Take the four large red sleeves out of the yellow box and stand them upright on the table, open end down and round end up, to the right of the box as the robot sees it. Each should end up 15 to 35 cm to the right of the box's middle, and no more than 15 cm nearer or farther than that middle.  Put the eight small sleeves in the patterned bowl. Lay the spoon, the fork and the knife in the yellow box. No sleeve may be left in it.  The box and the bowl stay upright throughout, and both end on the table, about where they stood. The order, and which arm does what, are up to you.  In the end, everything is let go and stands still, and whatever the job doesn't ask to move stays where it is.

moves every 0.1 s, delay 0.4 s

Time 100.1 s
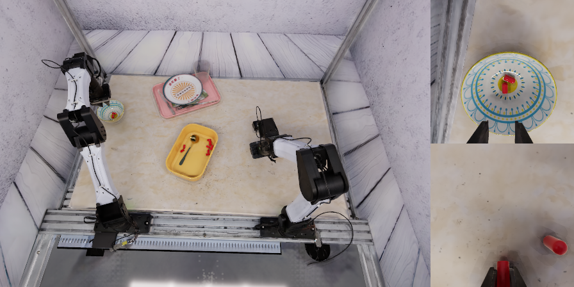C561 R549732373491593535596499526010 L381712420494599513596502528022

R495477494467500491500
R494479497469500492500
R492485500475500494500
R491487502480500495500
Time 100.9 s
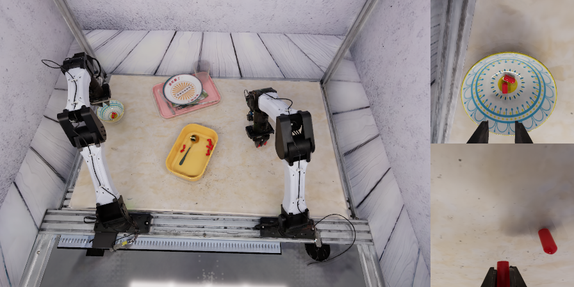C561 R549726376508596472596500527010 L381712420494599513596502528022

R490504505
R490505505503500501500
R490506505504500502500
R490507504503500502500
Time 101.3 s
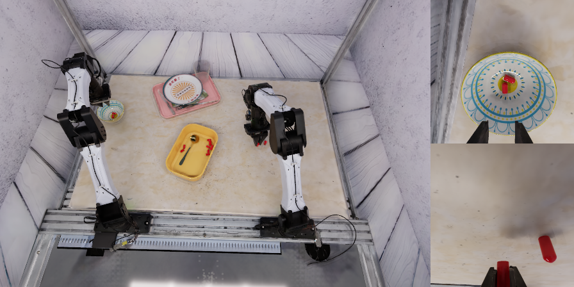C561 R548727378510593464596500527010 L381712420494599513596502528022

R490507504503500501500
R490506506504500502500
R490506505503500502500
R490506504
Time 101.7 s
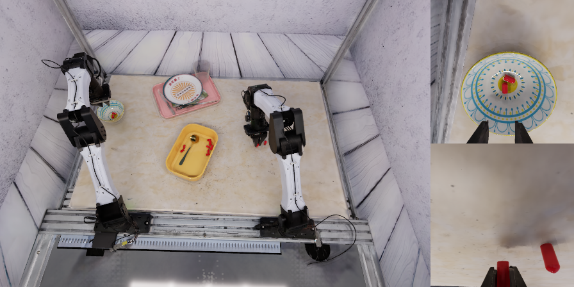C561 R548729378510592463596500527010 L381712420494599513596502528022

R490503504503500501500
R490501504503501501500
R490501504503501501500
R490501504503500501500
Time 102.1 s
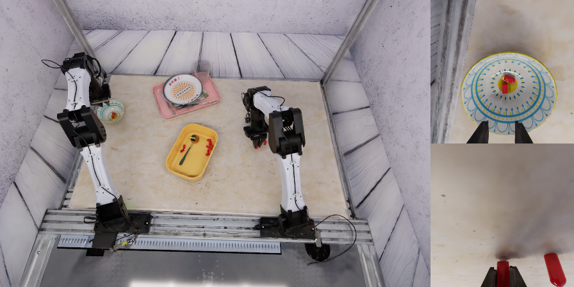C561 R548731378510592463596500527010 L381712420494599513596502528022

R490501504503500502500
R490501504503500502500
R491501504503500502500
R492501504503500502500
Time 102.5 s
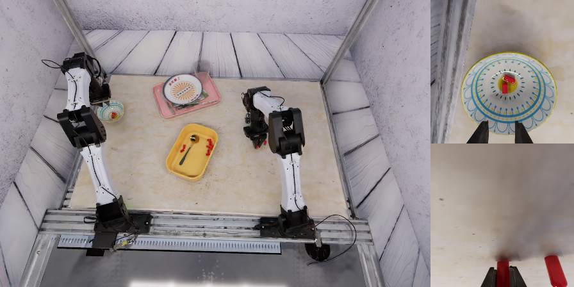C561 R548732378510592463596500526010 L381712420494599513596502528022

R492501504502501502500
R492501504502501503500
R492501504502501503500
R492501504502500503500
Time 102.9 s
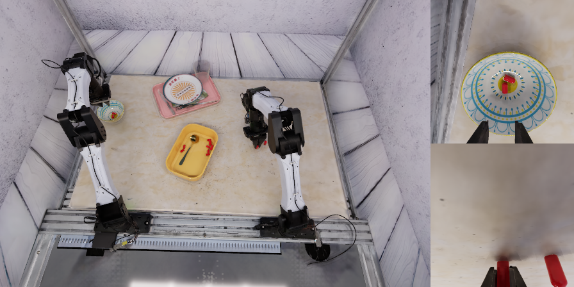C561 R548732378512592463596498527010 L381712420494599513596502528022

R495501503502500503520 L505500500501501502495
R498501501502500503520 L511499501503502503495
R500499498500500502514 L524497499506504505500
R506494495 L534489501511505507500
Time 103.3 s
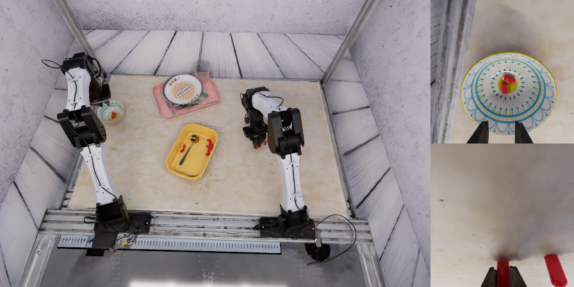C561 R548732378512592464596498527010 L381712420494599513596502528022

R507486493497501500500 L552485496512507508500
R508477491496501499500 L562484492512509509500
R506465494499502499500 L569489484510509509500
R506454498501503498500 L570493479508509509500
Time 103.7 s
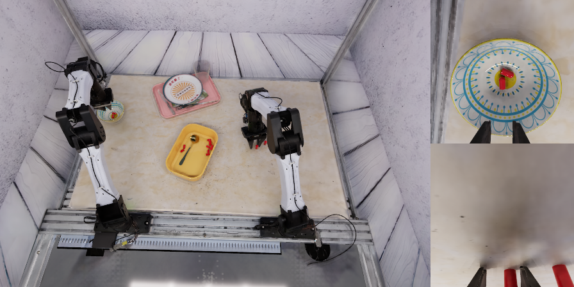C561 R546733379510593466596499527029 L385715416494599510596503526018

R505441510515507497500 L570496476507508509500
R505431518526511497500 L569496475507508509500
R520428517537514498500 L568497473506507509500
R537433516544516499500 L568497472506507509500
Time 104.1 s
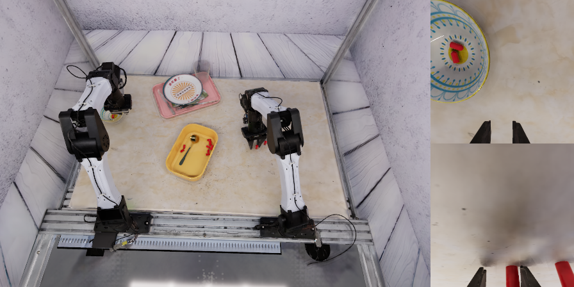C561 R546732378510593464597500526029 L407712408489598517599508514018

R562453508543517499500 L566497472505507509500
R578467509543518500500 L563498471505507509500
R582479507537517501500 L555498474504506508500
R575483505534514501500 L547498475503505508500
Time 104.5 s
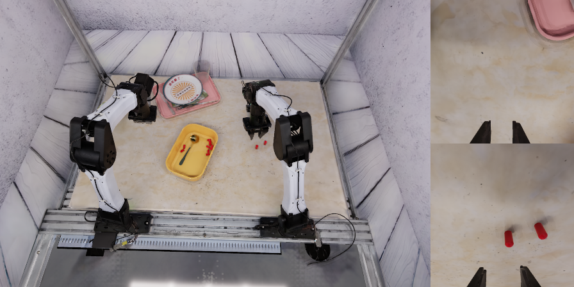C561 R545716381506599487598496517029 L433712397485596522599516499018

R561483506529510500500 L538498479502504507500
R552484503525508500500 L534499484502503507500
R541485502519506500500 L526504491502503506500
R535488498514506499500 L519512493501503506500
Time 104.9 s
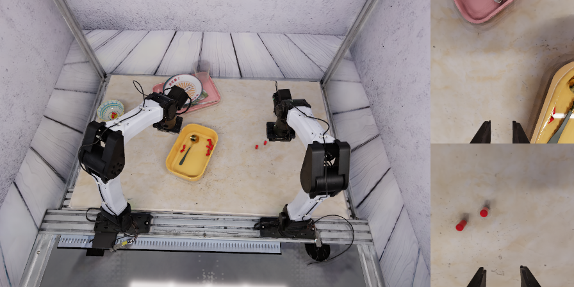C561 R567710374505598518600496495029 L457712388483594529596522485018

R523488500510503498500 L506513495500501506500
R514488503508502498500 L501510498500500505500
R509487505506500497500 L497508501500499504500
R509487505506500497500 L497508501500498504500
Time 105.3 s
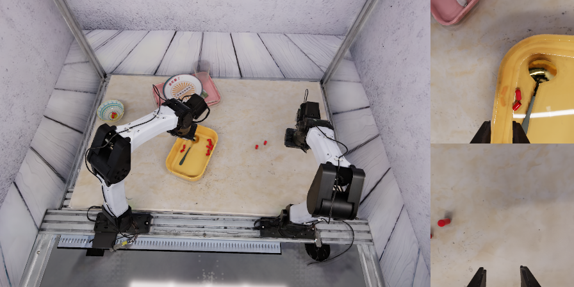C561 R582710371506593535599500483029 L470710382482593533594525479018

R509488503505501497500 L497508501500499503500
R509488503505501497500 L497508501500499503500
R508489502504501498500 L498506500500499503500
R506493501502501498500 L498505500
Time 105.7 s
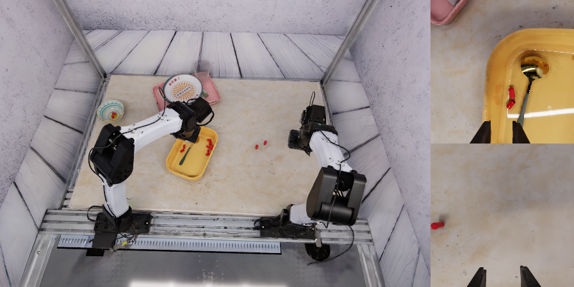C561 R584710370506592538598501481029 L472711381482593533594527477018

R504497501 L499503500
R502498501
R502498501
R501498501
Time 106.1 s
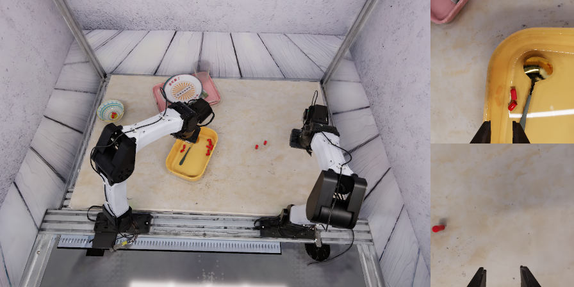C561 R585707371508591542598500481029 L471712381479592533593529478018

R501498501
R501498501
R501498501
R501498501
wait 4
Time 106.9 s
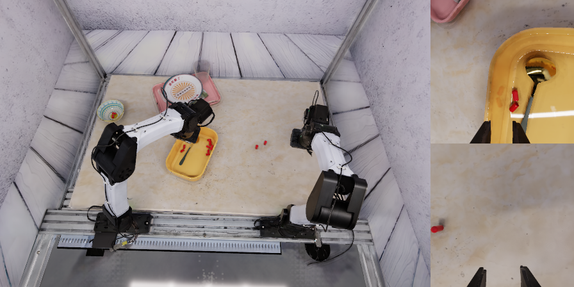C561 R586707371508590542598500481029 L471713381478592533593530479018

hold
L500509501
L501517503501499499500
L502525505502499498500
L504528507503499497500
L505527508503500497500
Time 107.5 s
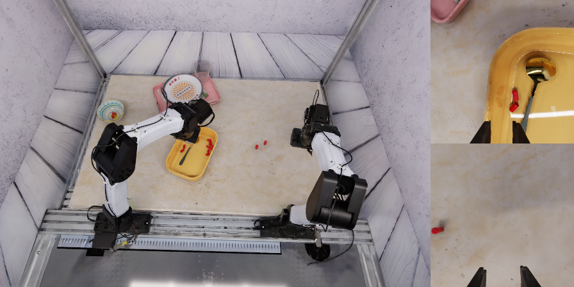C561 R586706371508590542598500481029 L471713381478592533593530479018

L505525508503500497500
L506525507502500497500
L506525505501500496500
L507521503499501492500
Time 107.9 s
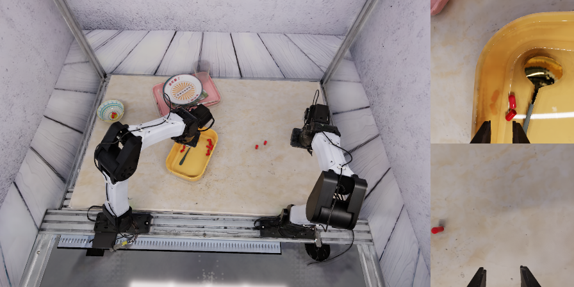C561 R586707371508590542598500481029 L470721381478592533593530479018

L508517501498501488500
L503510501497500487500
L499505502497500488500
L501500501498501490500
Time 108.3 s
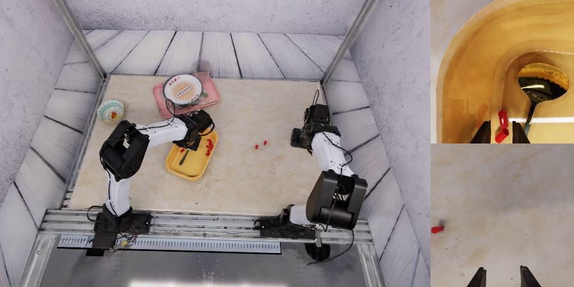C561 R586707371508590542598500481029 L471730381479592533593529479018

L503499500498502493500
L503499500499502496500
L503499500499502497500
L503499500499502497500
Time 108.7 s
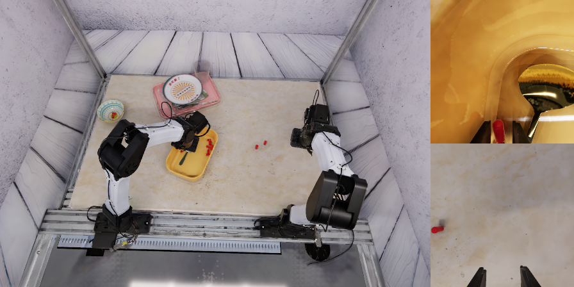C561 R586707371508590542598500481029 L470734381486594530596521480017

L503499500499502497500
L503499500499502497500
L503499500499502497500
L503499500499502497489
L503499500499502497489
L502499500499502497500
L502498500
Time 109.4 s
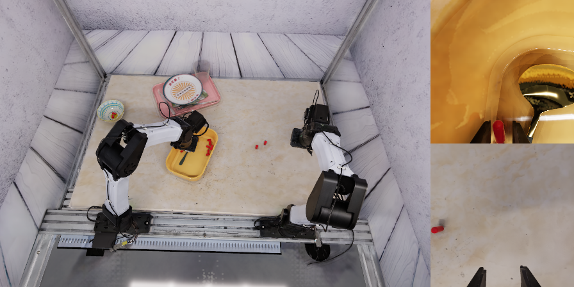C561 R586707371508590542598500481029 L470734381488595530596519480017

L502498500
L502498500
L502498500
L501498500
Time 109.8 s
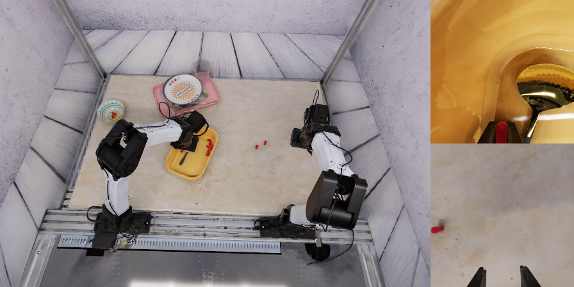C561 R586707371508590542598500481029 L470734381489595530596518479008

L501498500
L501498500
L501498500
L501498501
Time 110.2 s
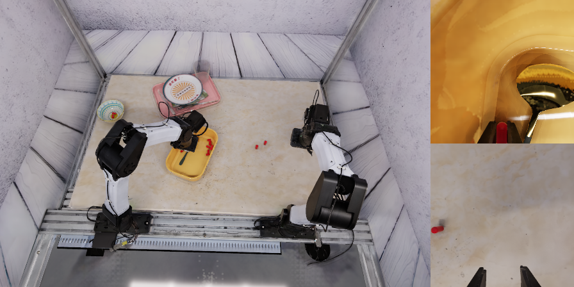C561 R586707371508590542598500481029 L471734381490595529596517479008

hold
L501498501
hold
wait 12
L500490498499499501500
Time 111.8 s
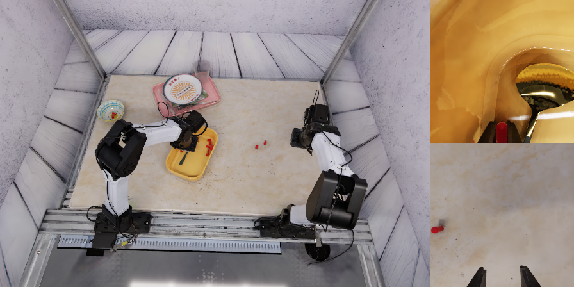C561 R586707371508590542598500481029 L471734381491595529596516478008

L498482495499499502500
L496468489496498503500
L493457483494496504500
L491444487494492501500
L490436491495488499500
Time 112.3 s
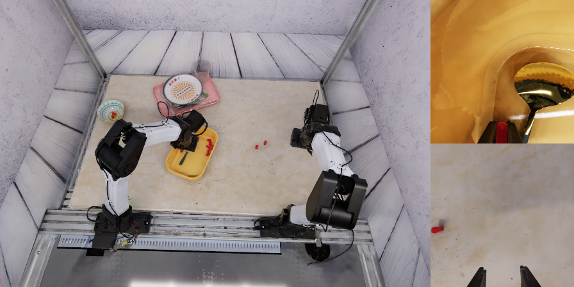C561 R586707371508590542598500481029 L471733381491596528596516478008

L469446505496485496500
L449460517496483494500
L424482525495481495500
L418496529494483496500
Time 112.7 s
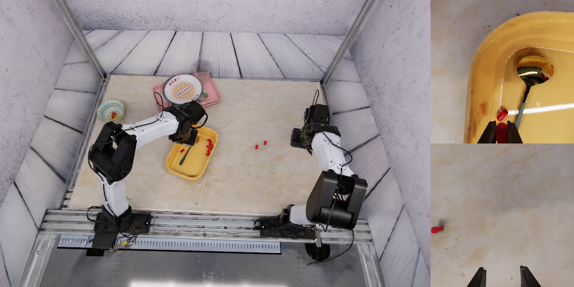C561 R586707371508590542598500481029 L471718380491596526597514481008

L422502527494486497500
L426502526494487496500
L426507526493487497500
L425514524490486497500
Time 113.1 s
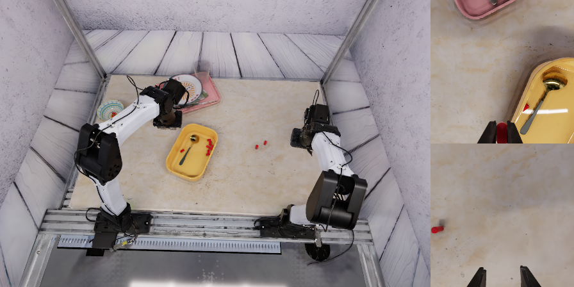C561 R586707371508590542598500481029 L455704389494597524600506502008

L426516522489486497500
L427515522489486496500
L433513519489487496500
L440513516489488496500
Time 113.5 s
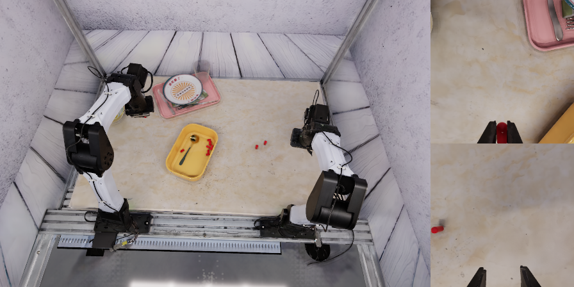C561 R586707371508590542598500481029 L428701401494597522598501522008

L448519516491488496500
L454525517493488496500
L464541518496487496500
L471553518497486497500
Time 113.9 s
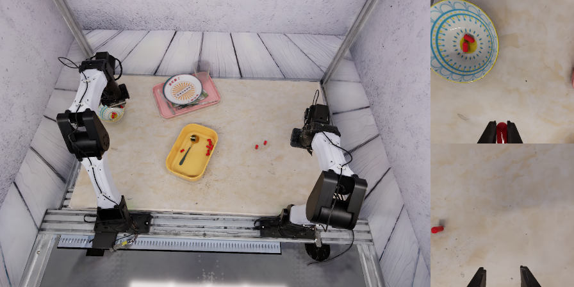C561 R586707371508590542598500481029 L404701411493598517592500539008

L485560510496488497500
L492561510498491498500
L498555501496495498500
L500548495495497498500
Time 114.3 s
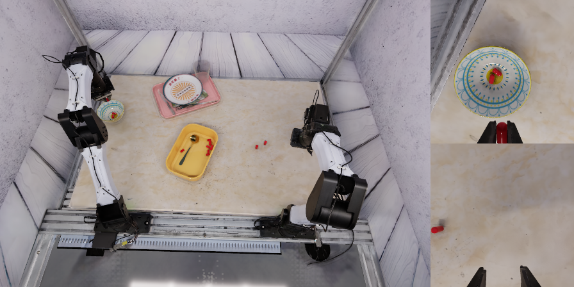C561 R586707371508590542598500481029 L385705421493598516585498552008

L499531498497498499500
L499521499
L498514500
L498514499
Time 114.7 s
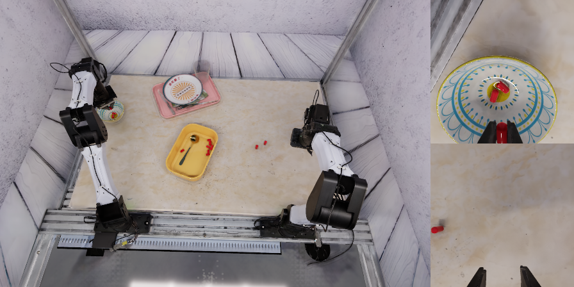C561 R586707371508590542598500481029 L383720421494599511581498558008

L499514498497498500500
L499514497497498499500
L499514497497498499500
L500514497497499499500
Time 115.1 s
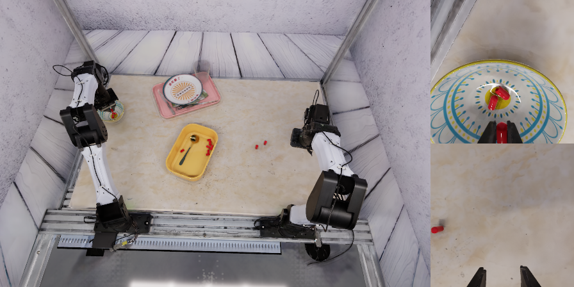C561 R586707371508590542598500481029 L383723421494599511581498558008

L500513497
L500508497
L499503499
hold
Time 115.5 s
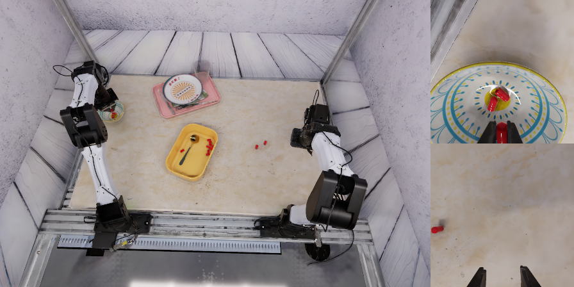C561 R586707371508590542598500481029 L383724421495599511581498559008

hold
hold
hold
hold
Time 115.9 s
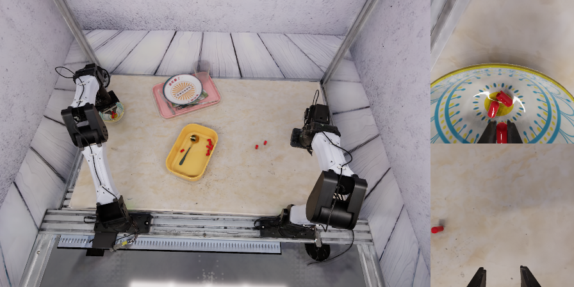C561 R586707371508590542598500481029 L383727420495600508580499560008

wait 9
L500498500500500500521
L500498500500500500521
L500498500500500500513
hold
hold
hold
L502492495498500500500
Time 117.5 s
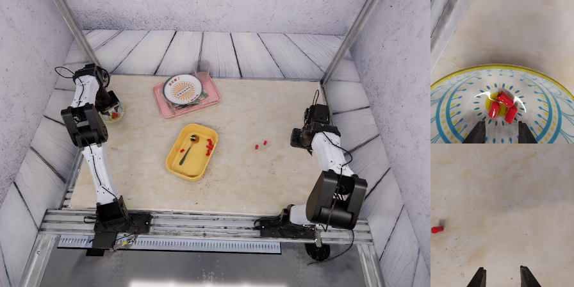C561 R586707371508590542598500481029 L383727420495600508580499560028

L503484492497499499500
L502467496499495501500
L501454499501490502500
L524463494505485503500
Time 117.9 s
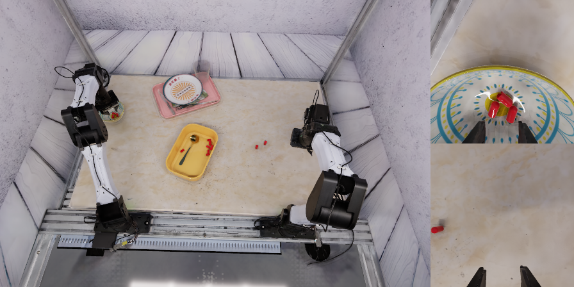C561 R586707371508590542598500481029 L383726421495599509580499560028

L546480484505481504500
L570496466501481503500
L579487471506482505500
L576481472509481506500
